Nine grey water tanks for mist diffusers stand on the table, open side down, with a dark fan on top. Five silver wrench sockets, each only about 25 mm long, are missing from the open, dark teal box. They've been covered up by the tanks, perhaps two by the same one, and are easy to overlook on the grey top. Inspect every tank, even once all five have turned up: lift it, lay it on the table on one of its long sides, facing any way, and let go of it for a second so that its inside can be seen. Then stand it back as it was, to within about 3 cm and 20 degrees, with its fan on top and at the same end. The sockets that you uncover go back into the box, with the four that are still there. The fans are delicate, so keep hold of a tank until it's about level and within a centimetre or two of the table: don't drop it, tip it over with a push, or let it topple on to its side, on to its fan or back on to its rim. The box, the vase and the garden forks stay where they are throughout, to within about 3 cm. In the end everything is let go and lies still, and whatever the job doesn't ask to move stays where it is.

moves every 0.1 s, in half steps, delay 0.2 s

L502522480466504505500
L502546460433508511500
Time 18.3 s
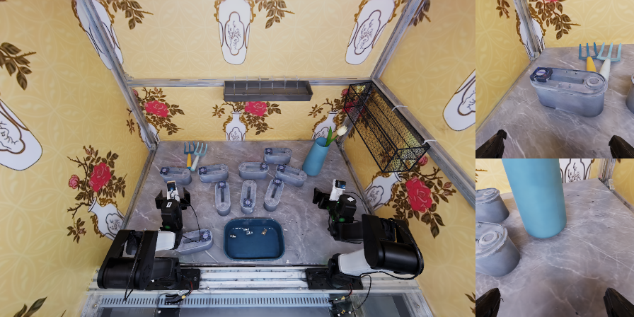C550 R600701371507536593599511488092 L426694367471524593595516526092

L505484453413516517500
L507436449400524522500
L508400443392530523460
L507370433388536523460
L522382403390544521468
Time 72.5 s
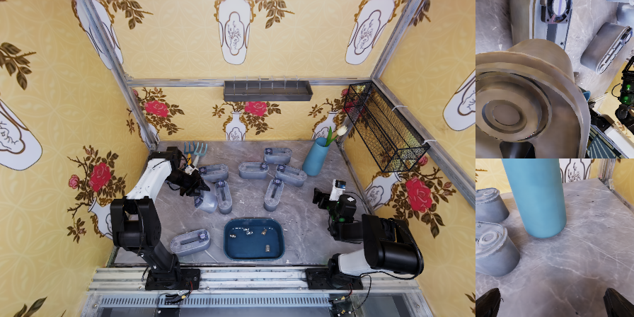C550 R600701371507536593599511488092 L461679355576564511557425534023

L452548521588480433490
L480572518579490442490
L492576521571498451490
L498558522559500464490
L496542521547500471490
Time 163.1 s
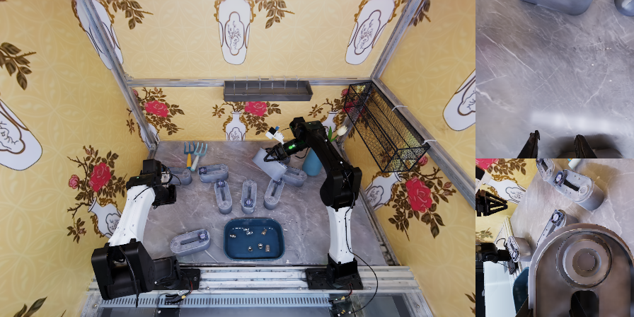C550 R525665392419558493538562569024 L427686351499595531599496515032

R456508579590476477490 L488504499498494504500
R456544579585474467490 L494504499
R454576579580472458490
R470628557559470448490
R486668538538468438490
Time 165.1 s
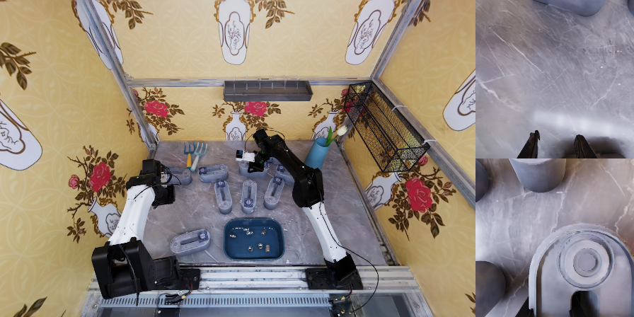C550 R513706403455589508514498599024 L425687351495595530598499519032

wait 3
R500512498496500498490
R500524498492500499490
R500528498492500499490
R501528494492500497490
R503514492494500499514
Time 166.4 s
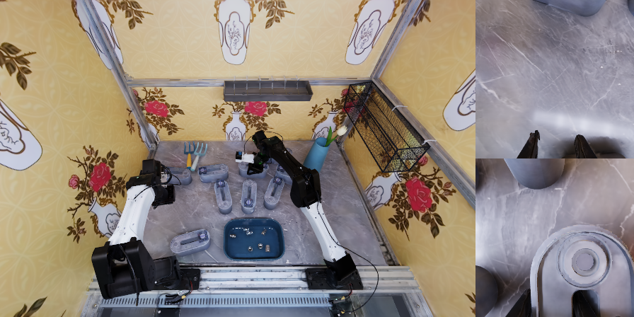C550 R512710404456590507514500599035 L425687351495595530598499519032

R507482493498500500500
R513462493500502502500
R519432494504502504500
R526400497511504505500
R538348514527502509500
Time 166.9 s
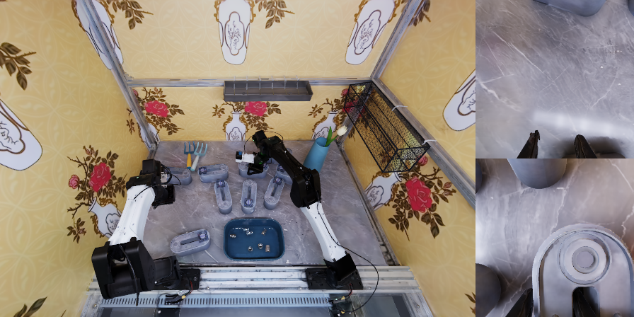C550 R513710403457590505514501599035 L425687351495595530598499519032

R551308529541500512500
R586312560557494506506
R616338579564490498506
R640412596561488486500
R655470605556486476500
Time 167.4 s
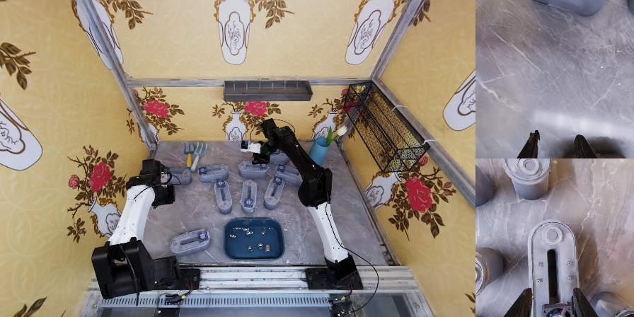C550 R522685409452585523512481597040 L425687351495595530598499519032

R644528596539488472500
R629558583527492473500
R587572562514496480500
R552582541503498486500
R522564520497500490500
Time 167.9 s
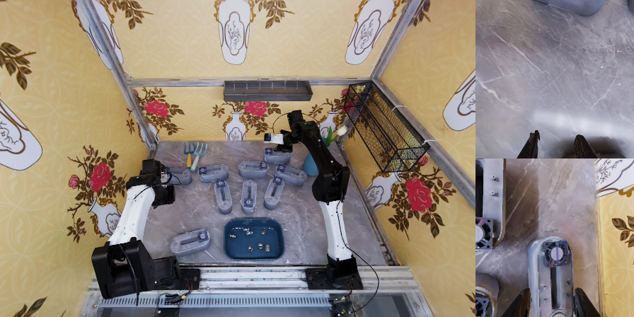C550 R550689426460583539505459591040 L425687351495595530598499519032

R509542511497500494500
R507512509
R507496509506502497500
R507492509506502497500
R507494509504502498500
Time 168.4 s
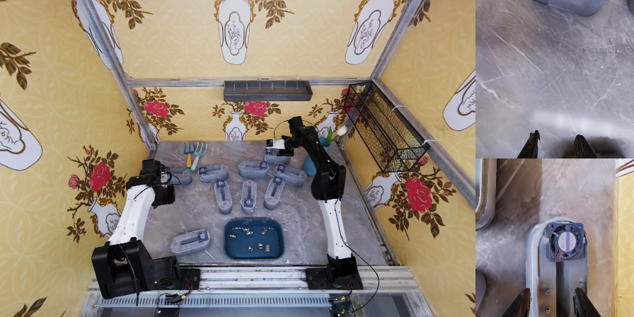C550 R552699427462586535502463593040 L425687351495595530598499519032

R509494507
R509494505
R508502501
R508506499
R506506499
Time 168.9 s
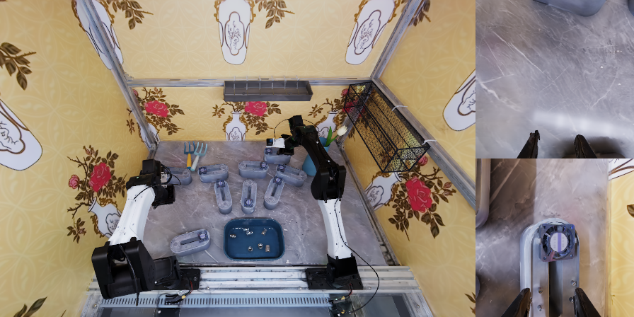C550 R552697428462585537502461592040 L425687351495595530598499519032

R506506499
R504504498
R502504498
R500504498
hold
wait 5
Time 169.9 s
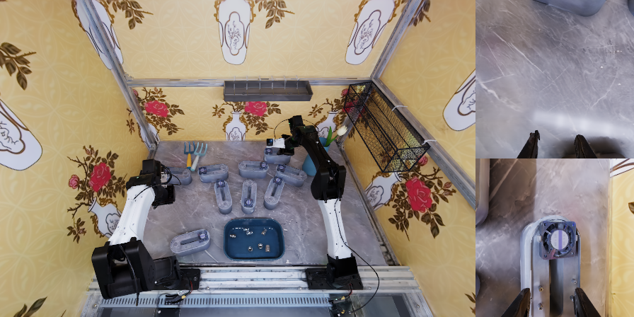C550 R552698428463585537502461592040 L425687351495595530598499519032

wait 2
R501520506502498498500
R501542510504496498500
R499552512
R496544517506498499500
R490526523512500501500
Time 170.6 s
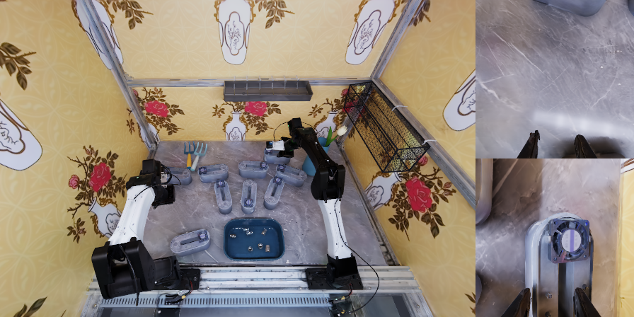C550 R552706426464587533501465594040 L425687351495595530598499519032

R488524523512500501500
R491530513506500499500
R489518511504500500500
R489510507
R488510505
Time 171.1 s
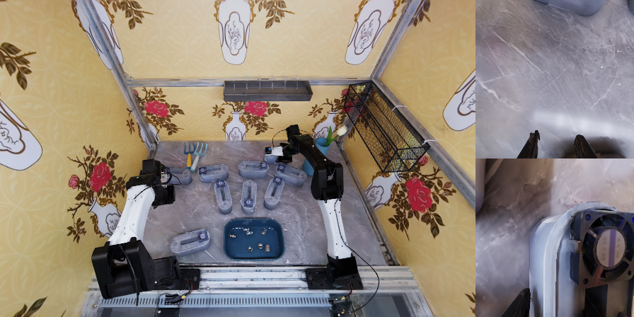C550 R553713428464587534501463593040 L425687351495595530598499519032

R488504505
R488502505
R488502505
R488500505
R490500503
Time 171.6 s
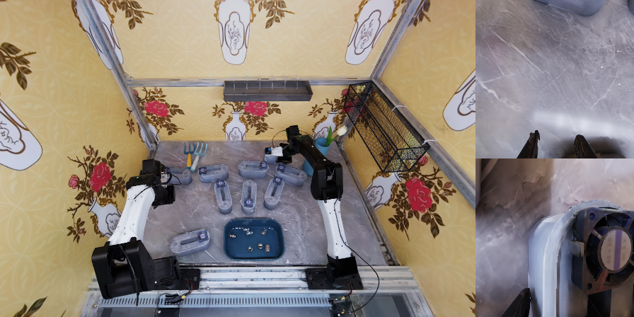C550 R552714428464587534501464593040 L425687351495595530598499519032

R490498503
R490498503
R492498503
R496498502
hold
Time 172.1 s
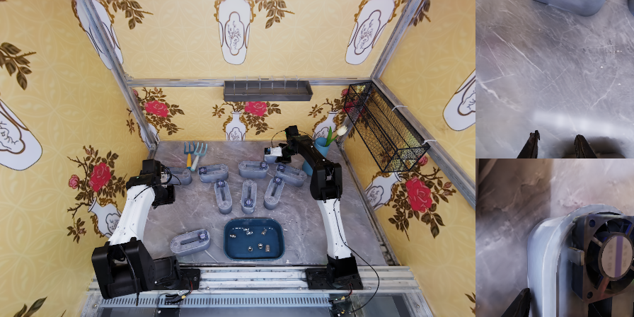C550 R551714428465587535501463593040 L425687351495595530598499519032

hold
hold
R501492494502500502493
R501488488504500502493
R501486474502500502486
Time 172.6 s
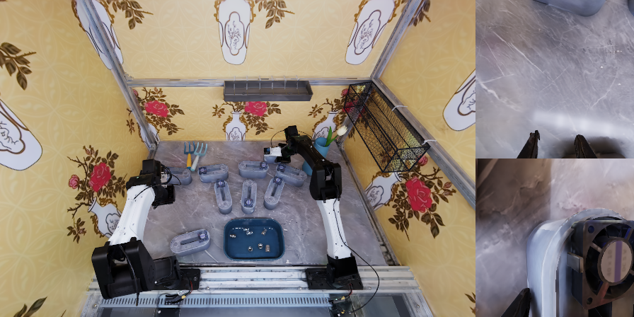C550 R551714429465587535501462593038 L425687351495595530598499519032

R502482464498500500489
R503482466496500500466
R503490474496500498471
R504492481496500498476
R504492481496500498476
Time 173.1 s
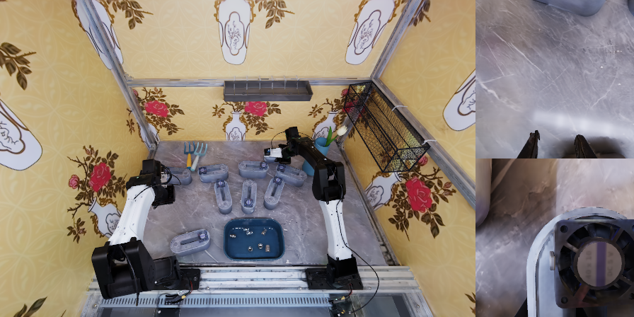C550 R551713426463585537501461592025 L425687351495595530598499519032

R504492481496500498476
R507474465488500497490
R509454451479500496490
R508400463484500498490
R505348485496500498490
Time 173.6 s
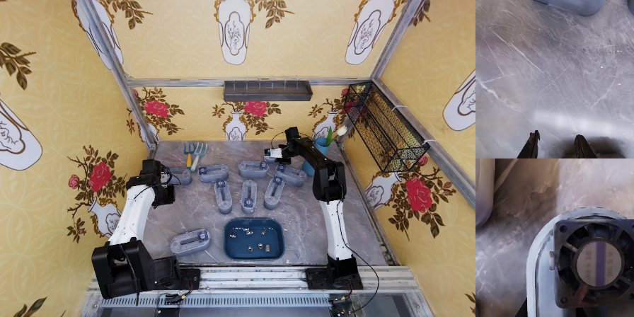C550 R551713423464587533500465594024 L425687351495595530598499519032

R501300512524500504490
R503304510537500506490
R519344452517504504490
R530336421506506503490
R543352389487514511490
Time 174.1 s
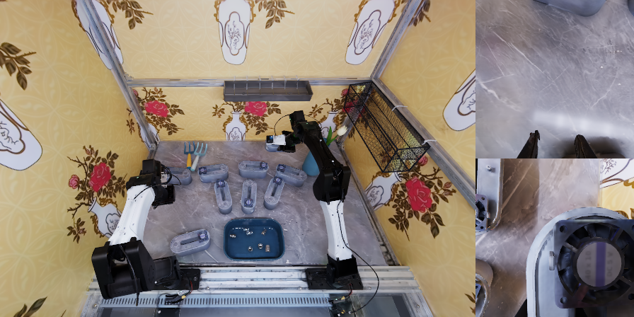C550 R551685423463584539501458591024 L425687351495595530598499519032

R554372374474524521490
R555410372464536542490
R558442378461548556490
R551460386460554564490
R539454404464556566490
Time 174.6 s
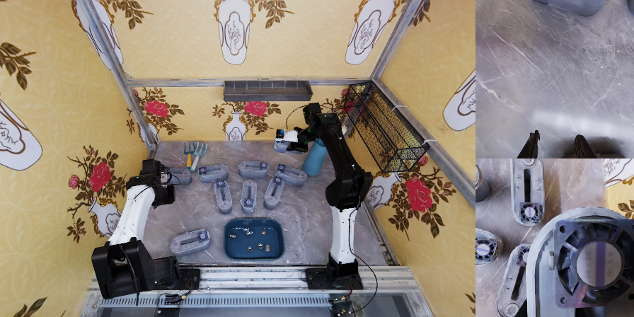C550 R559667399458586528519479596024 L425687351495595530598499519032

R526448423471556567490
R523452431473556569490
R522466437473554569490
R523476445473554569490
R520490456473552569490
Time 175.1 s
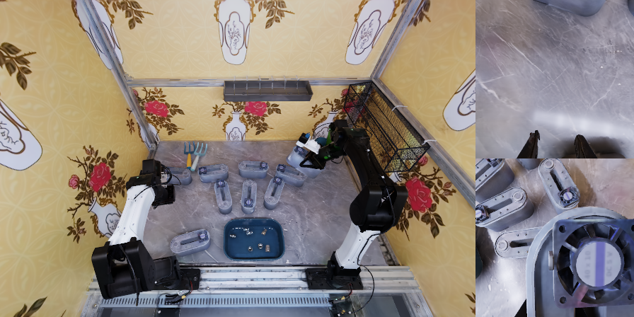C550 R568667379439576523555520581024 L425687351495595530598499519032

R518502464473550571490
R515512472475548571490
R514520480475546571490
R515526486477542573490
R517530490479540572490
